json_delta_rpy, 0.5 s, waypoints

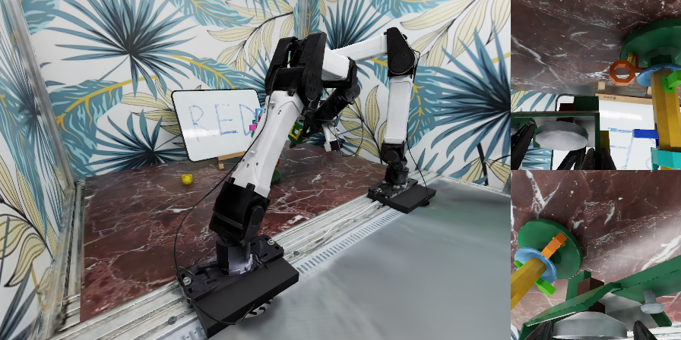R 298 -163 170, 1 33 -95, -61 -75 -26, 59. L 245 -125 177, 70 2 -72, -12 99 -8, 4. Camera -301 462 349, 77 -53 -36, -57 -82 0

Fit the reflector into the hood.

{"right": {"position": {"x": -0.8, "y": -10.0, "z": 32.1}, "rotation": {"roll": -0.5, "pitch": -0.2, "yaw": 0.2}, "grip": 0.62}, "left": {"position": {"x": -1.1, "y": -1.3, "z": -1.4}, "rotation": {"roll": 0.5, "pitch": -0.3, "yaw": -0.5}, "grip": 0.00}}
